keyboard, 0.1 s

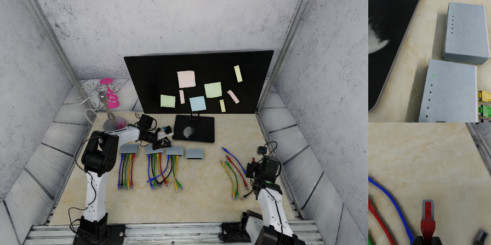R 336 776 418, 16 64 75, 98 -1 -20, 6. L -90 821 576, 77 63 9, 13 -2 -99, 14. Camera 877, 0 74 67, 100 1 0

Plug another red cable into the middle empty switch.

R> a14 r16 s1 x6 L> x1
